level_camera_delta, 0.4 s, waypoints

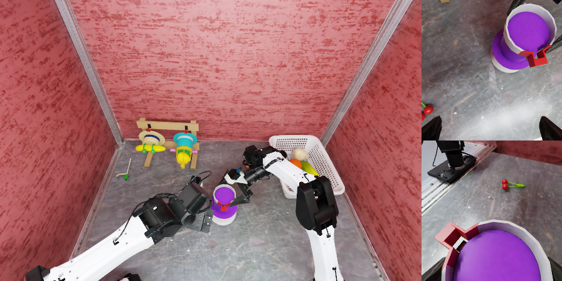R 72 735 420, -81 45 -38, -44 -2 90, 86. L -43 667 313, 22 84 50, 95 -6 -31, 91. Camera 888, 1 72 69, 100 -2 0

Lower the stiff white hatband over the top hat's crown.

R500505500498501500490 L500499501499499500501
